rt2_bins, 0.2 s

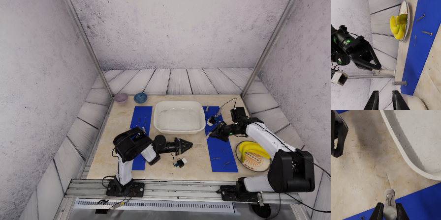R 279 -177 144, 20 65 -73, 93 -36 -6, 13. L 214 -49 125, 15 -99 -3, -1 3 -100, 16. Camera -157 50 862, 65 6 -76, 4 -100 -4

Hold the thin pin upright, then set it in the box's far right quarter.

0 145 138 136 132 126 113 255 127 128 127 128 128 128 214
